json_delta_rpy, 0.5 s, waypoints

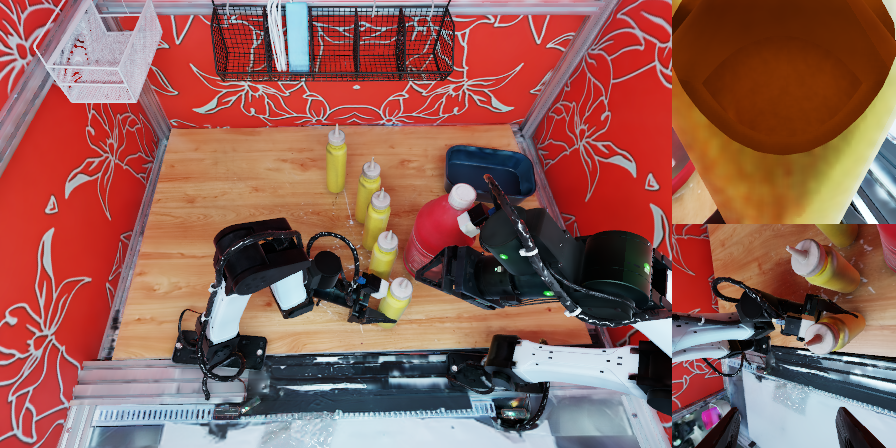R 74 -106 320, 22 59 -77, 1 -79 -61, 61. L 105 -71 76, -19 -97 -14, -98 20 0, 49. Camera -165 44 871, 51 3 -86, 8 -100 1

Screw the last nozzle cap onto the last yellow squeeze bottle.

{"right": {"position": {"x": 2.6, "y": 2.8, "z": 3.3}, "rotation": {"roll": 1.4, "pitch": -2.2, "yaw": 1.3}, "grip": 0.66}, "left": {"position": {"x": -1.0, "y": 0.8, "z": -2.4}, "rotation": {"roll": 0.2, "pitch": 0.4, "yaw": 0.0}, "grip": 0.79}}
